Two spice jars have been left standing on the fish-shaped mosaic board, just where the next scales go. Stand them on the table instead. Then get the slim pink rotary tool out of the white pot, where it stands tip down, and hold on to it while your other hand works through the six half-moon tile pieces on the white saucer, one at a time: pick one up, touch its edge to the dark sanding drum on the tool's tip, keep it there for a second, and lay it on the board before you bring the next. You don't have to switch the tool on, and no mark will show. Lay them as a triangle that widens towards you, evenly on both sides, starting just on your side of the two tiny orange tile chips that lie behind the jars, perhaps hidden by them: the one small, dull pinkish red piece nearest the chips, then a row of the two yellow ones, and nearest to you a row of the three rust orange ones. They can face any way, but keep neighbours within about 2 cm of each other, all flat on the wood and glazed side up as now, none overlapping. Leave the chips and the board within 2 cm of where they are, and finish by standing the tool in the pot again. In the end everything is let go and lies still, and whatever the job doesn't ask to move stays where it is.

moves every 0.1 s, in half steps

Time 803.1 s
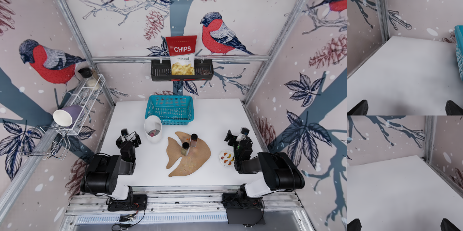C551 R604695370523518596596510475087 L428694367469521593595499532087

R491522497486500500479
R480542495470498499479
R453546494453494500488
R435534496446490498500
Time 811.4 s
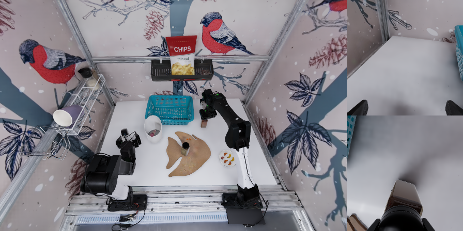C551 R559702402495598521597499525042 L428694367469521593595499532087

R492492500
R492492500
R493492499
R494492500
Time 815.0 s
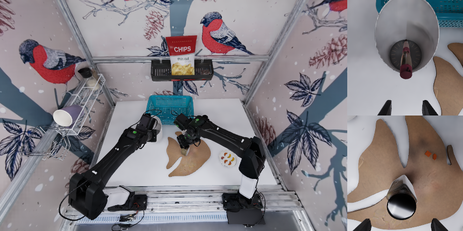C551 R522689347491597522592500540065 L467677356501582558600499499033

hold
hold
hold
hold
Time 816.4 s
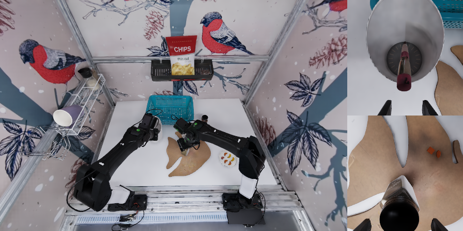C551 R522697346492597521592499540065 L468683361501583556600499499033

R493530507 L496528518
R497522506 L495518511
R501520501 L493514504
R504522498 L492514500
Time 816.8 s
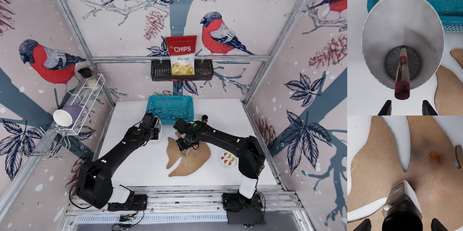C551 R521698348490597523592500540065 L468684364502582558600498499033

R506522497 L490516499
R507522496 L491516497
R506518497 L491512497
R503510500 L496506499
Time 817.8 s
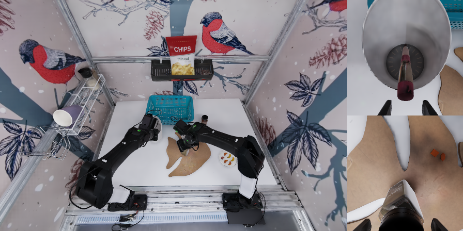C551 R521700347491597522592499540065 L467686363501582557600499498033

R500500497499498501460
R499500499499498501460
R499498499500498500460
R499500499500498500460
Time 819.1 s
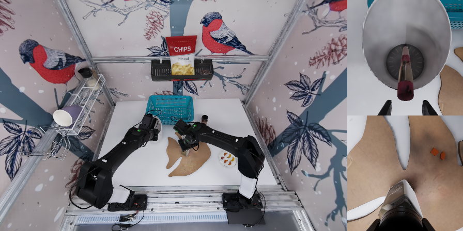C551 R522700346492597521592499540043 L467686363501582557600499498033

R502456507
R520458522
R540458533
R575458555504500504490
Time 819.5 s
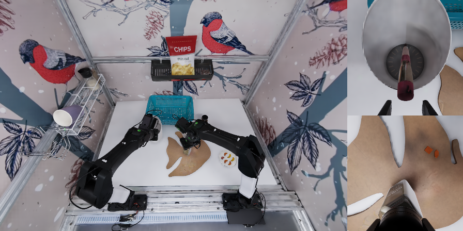C551 R526698349493598519592499540043 L467686363501582557600499498033

R599454570506500506490
R616454575507498507490
R623456573510494507490
R621462573509494505490
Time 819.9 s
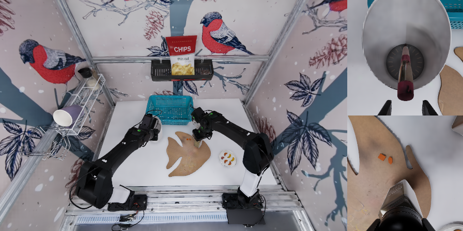C551 R546697361494598518593499535042 L467686363501582557600499498033

R615466576509496505490
R605466587509502505490
R596466600509510505490
R588472614510520504490 L500508506
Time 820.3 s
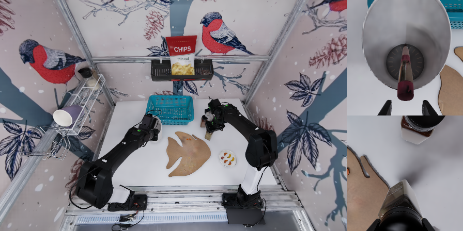C551 R565695375494598520596500529042 L467686363501582557600499498033

R588484617506526503490 L499516513
R579494600503526503490 L499526521
R570498589503526503490 L499536530
R549504558503520503490 L504538531
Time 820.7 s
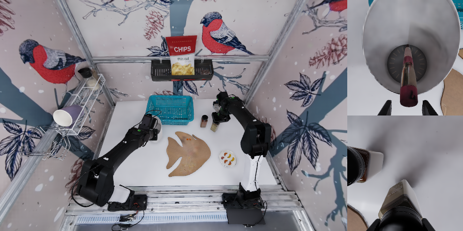C551 R578698392497598522599500515042 L466689365501582557600499500033

R529506539504514501490 L506534528
R513504521504510501490 L508522527
R505500518506506503490 L508518524
R505498518509506503490 L506518520
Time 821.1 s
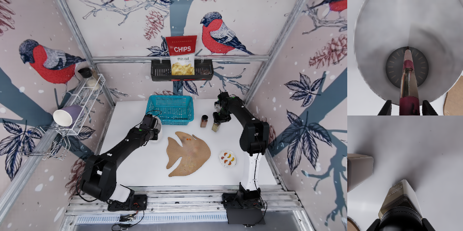C551 R581701393498598520599500513042 L466692367501582557600499500033

R503502517509506503490 L505518515
R505502513506506503490 L505516513
R505496513506506503490 L503512511
R505492513506506503490 L504510510
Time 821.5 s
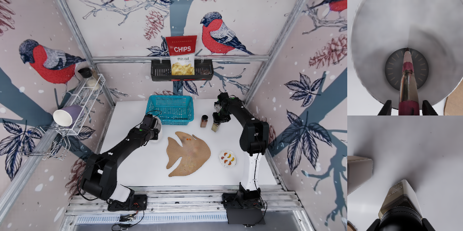C551 R581702394498598521599500512042 L467693368501582558600499499033

R504492510506506503490 L503510508
R504492510504506501490 L503512508
R504492510504506501490 L503510508
R504492507504504501490 L503504506
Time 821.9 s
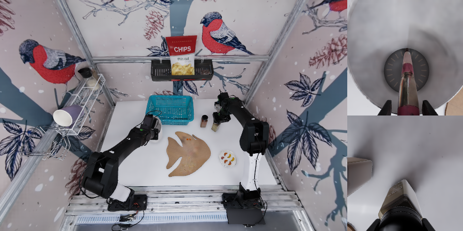C551 R581702394498598522599500511042 L467694369501582557600499499033

R503492508
R502494507
R499494504
R499494501
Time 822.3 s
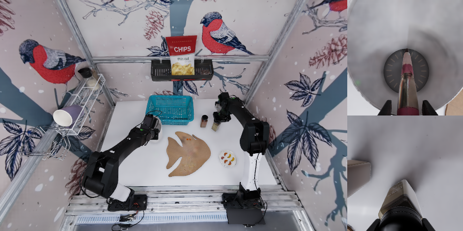C551 R581702395498597523599500510042 L467695369501582557600499499033

R499494501
R499494501
R499494501
R499496501
R499496501
R499494501
R499496501
R499496501
R499496501
R499496501
R499496501
R499496501
R499496501
R499496501
R500498500
R500500500
R500498500500500500524 L500498500500498500467
R500498500500500500524 L500498500500498500467
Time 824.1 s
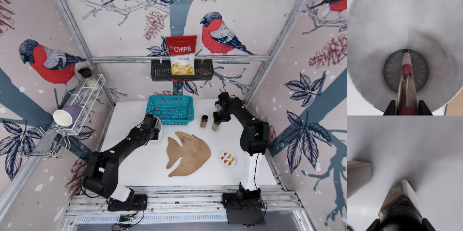C551 R581702395498597523599500510043 L467694369502582557600499499024

R500494500500500500522 L497500500500498500477
R500494497 L497500500500498500477
R500476494 L497486500500498500477
R500458492 L500474500
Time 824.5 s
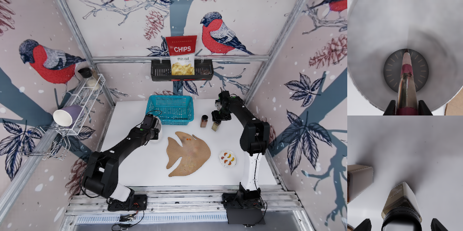C551 R581698397497597526599500510065 L467694369501582557600499499024

R500444489 L499470499499500501490
R501446482492500500500 L497472497
R502476472486506500500 L496466490500502500490
R502508466480510500500 L494456486501504501490
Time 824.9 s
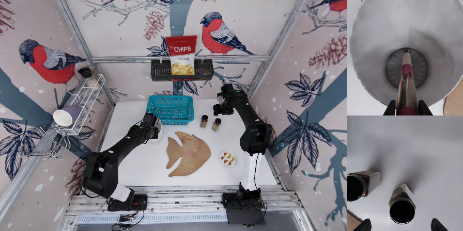C551 R581686399497595531600501509065 L467692368500584554600500499024

R503532459475524501500 L495426482506510500490
R503532459473536502500 L498404479513516498490
R506530459472550504500 L498388465516524498490
R509530459470560505500 L497388453516528498490
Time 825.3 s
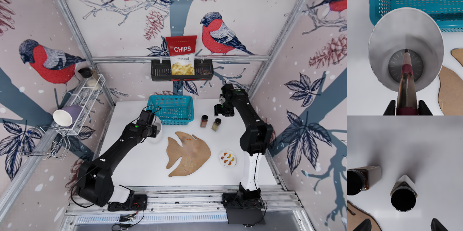C551 R581684395497597525600505493065 L466679365505581558600500492024

R509538453468566505500 L503392433514538497490
R510544449463568504500 L507396421513546495490
R509544447463570504500 L518412412511558494490
R510540449465570502500 L529426409510566490490
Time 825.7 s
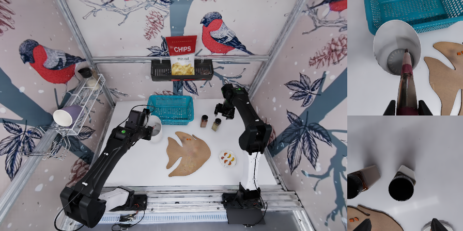C551 R581684391498598517592508462065 L466663354518577561596499472024

R510544440465568502500 L542460421505574489490
R511544433465564502500 L551484432502578486490
R513554411469552501465 L557510449498580484490
R514556386472542501465 L560528458495580482490
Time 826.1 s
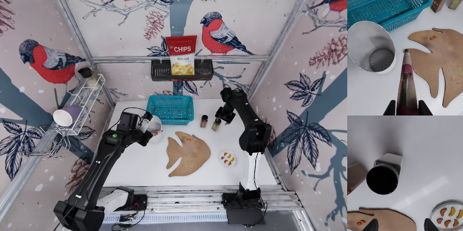C551 R582691381500600503578502438040 L471661346541576551582494443024

R517550364482528499482 L558546462492580479490
R518536365497518500500 L556562465490580476490
R522542364504512498500 L550566465491580472490
R522552366504508498500 L549562463492578468490
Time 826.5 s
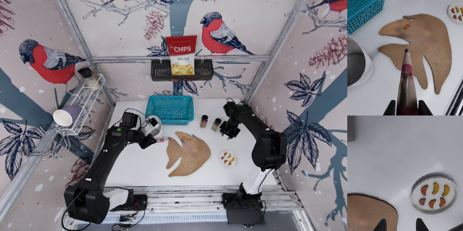C551 R584696356499600499573500432031 L476672343559576527558483420024

R521562376503506497500 L549562463493578463490
R521568382 L547562462495576459490
R518566406 L544570459495572456490
R517562425 L543574458495570453490
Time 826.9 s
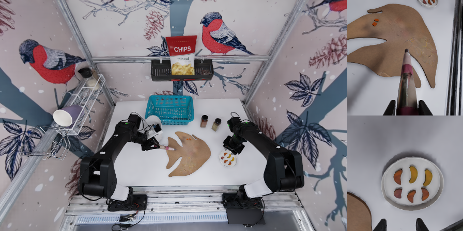C551 R586704338499600501573501431031 L481686342573569499525472408024

R513552457 L540570458495562456490
R512544473496504499500 L536564462493554458490
R510530484494504497500 L530538468495538465490
R510522484494502497500 L526518475496526469490
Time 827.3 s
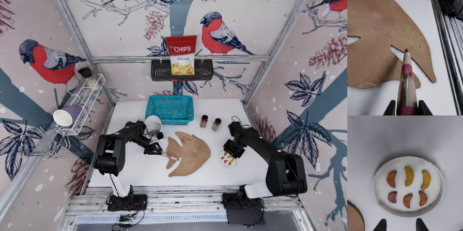C551 R586708337499600504572504431031 L484701339577560477498466406024

R507520479490502496500 L524490481499514475490
R508520474489502497500 L522478482497508477490
R508520472487502496500 L519474483492504482490
R508520472487502496500 L518476481491502483490
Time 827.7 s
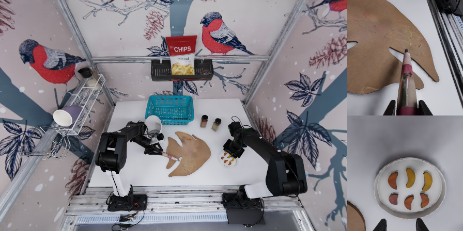C551 R586709336499600504572504431031 L484701340577558476492470405024

R508516474489502497500 L516478480488500483490
R507512481491502497500 L516478477487500485490
R507508487493502496500 L514482480487500488490
R504506490494500497500 L511486483490498490490
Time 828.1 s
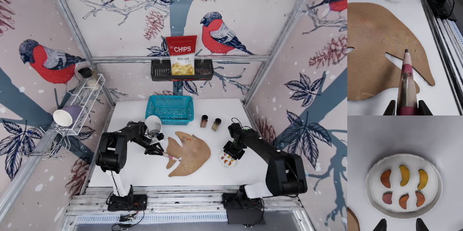C551 R587710334499600501571502430031 L486699338580554473490468406024

R504504493 L507492490493498493490
R503502497 L503496494496498496490
L500500494
L498504496
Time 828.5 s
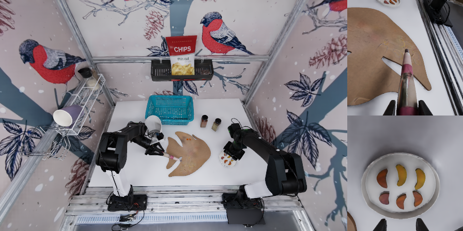C551 R587711334500600500571500430031 L487698337581551473490466407024

L497504497
hold
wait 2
R492502506500504500491
R482504510500506500491
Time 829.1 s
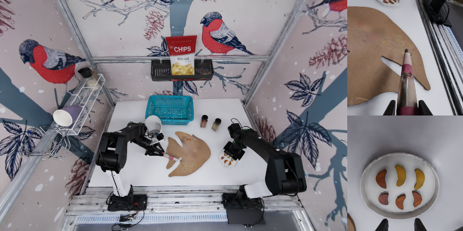C551 R587711333500600499571499429025 L487699337581551472490465407024

R472514518500510500495
R462522528503514500500
R465526533507514501500
R470528535510512501500
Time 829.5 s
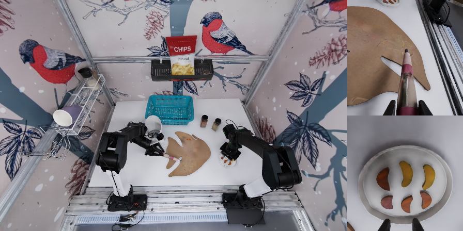C551 R583716334501600495567496426023 L487699337581551472490465407024

R480522530511510503500
R485520522510506501500
R490514513507504501500
R492508512
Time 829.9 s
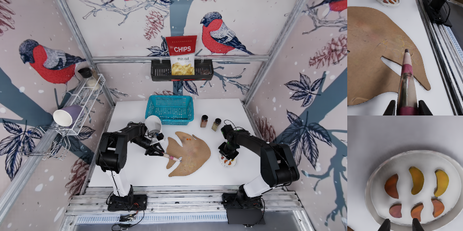C551 R582718336501600498565498424023 L487699337581551472490465407024

R493504510
R492502509
R493502507
R493502504
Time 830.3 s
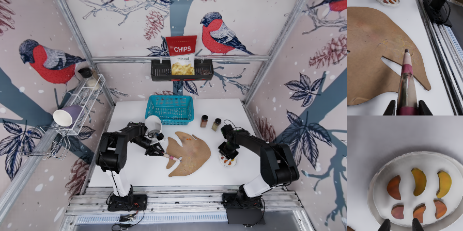C551 R582719337501600499564499424023 L487699337581551472490465407024

R493502504
R496502502
R499500501
hold
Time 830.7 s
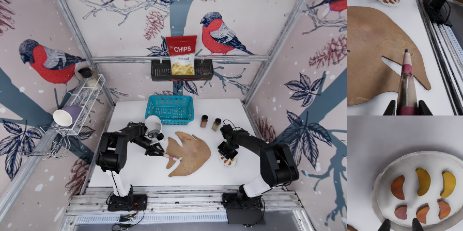C551 R581719338500600500565500424023 L487699337581551472490465407024

hold
R497508500
R497514500
R497518500
R497516500
R497512503
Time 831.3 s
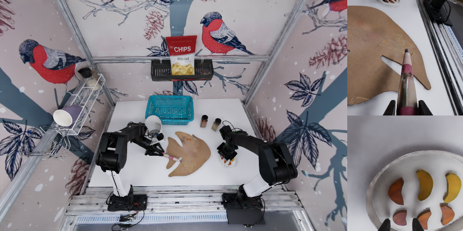C551 R581721337501600499565499424023 L487699337581551472490465407024

R499508504
R499508504
R500508503
R499508501
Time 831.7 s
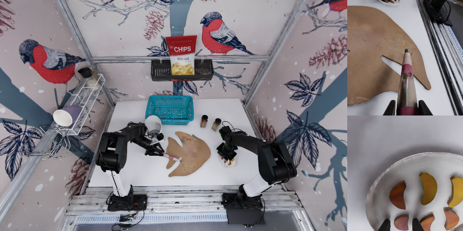C551 R581723338501600500565499424023 L487699337581551472490465407024

R500508500
R500504500
R500504500
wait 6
R499504501500498500477
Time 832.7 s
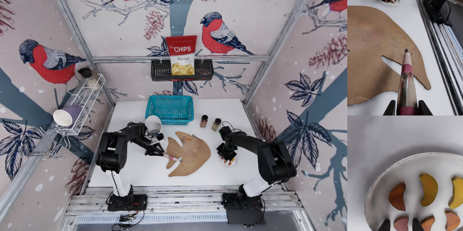C551 R581723338500600500565500424019 L487699337581551472490465407024

R499504501500498500477
R503504494497500500486
R503504494497500500486
R503504494497500500486
R503504494
R503504494
R501496496
R501490496
R501480496
R503470494
R501464496
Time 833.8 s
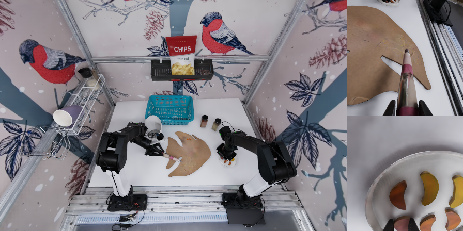C551 R581723337501600499565499424014 L487699337581551472490465407024

R499456501
R479446505504492501490
R462438502507488501490
R426436490507476501490
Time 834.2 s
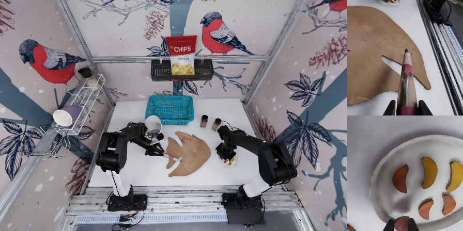C551 R579720336501600497567497426014 L487699337581551472490465407024

R402438481506470503490
R379446470504462501490
R369452466504462501490
R365456465503460503490
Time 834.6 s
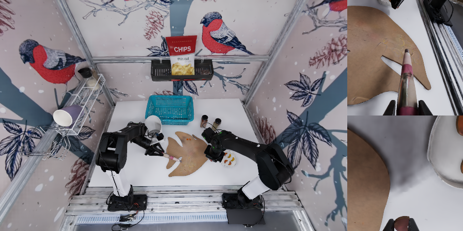C551 R557713330501600499585499447014 L487699337581551472490466407024

R365462465501462501490
R365468465500462500490
R363468464501462501490
R365466465501460501490
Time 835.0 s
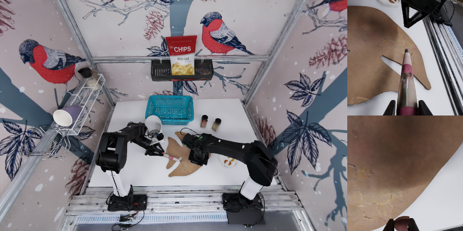C551 R534711323501600500596499471014 L487699337581551472490466407024

R366466464501460501490
R380474469500462500490
R399482473499466499490
R435496485499474499490
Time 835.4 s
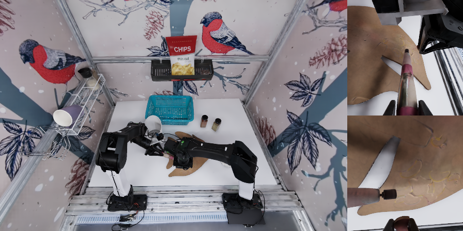C551 R513710318500600500600500490014 L487699337581551472490466407024

R460504492499480499490
R484504499499488499490
R489500506501492501490
R489492506502494504490
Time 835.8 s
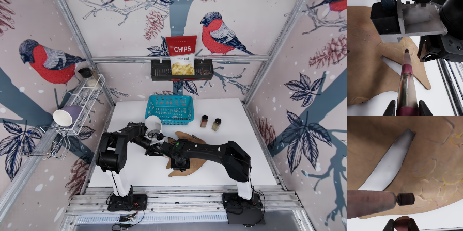C551 R512713317503600499600497495014 L487699337581551472490466407024

R487488507502494504490
R489488506502496504490
R490486504
R489486506
R489486506
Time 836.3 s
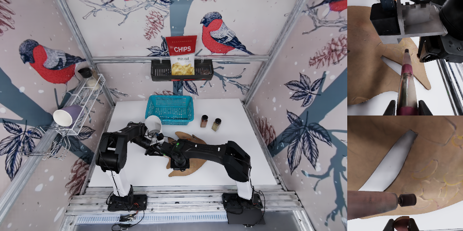C551 R511713317502600499600498496014 L487699337581551472490466407024

R489486506
R493488504
R499494501
R503498500
